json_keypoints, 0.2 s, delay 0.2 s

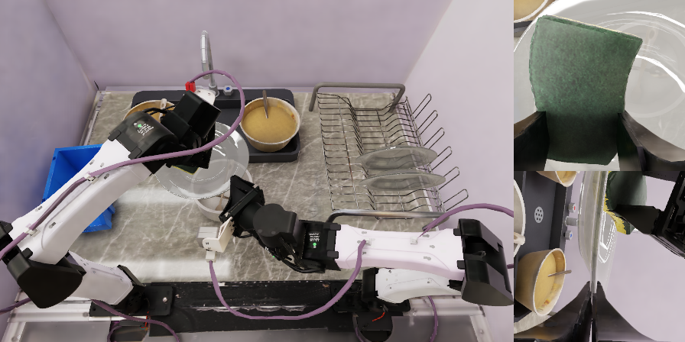R 200 43 275, 69 70 -20, 15 14 98, 4. L 280 144 284, 69 6 -72, -14 -97 -21, 53. Camera -121 9 860, 51 -3 -86, -2 -100 2
{"right": {"points": [117.7, -40.4, 299.4, 198.3, 41.7, 263.3, 201.9, 45.1, 287.0]}, "left": {"points": [197.6, 137.4, 370.5, 275.3, 109.2, 276.3, 285.3, 179.5, 291.4]}}

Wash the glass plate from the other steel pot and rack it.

{"right": {"points": [117.5, -40.5, 298.2, 199.3, 41.0, 264.2, 202.2, 43.8, 283.7]}, "left": {"points": [203.8, 91.6, 364.7, 280.2, 77.6, 269.8, 287.2, 125.9, 281.6]}}
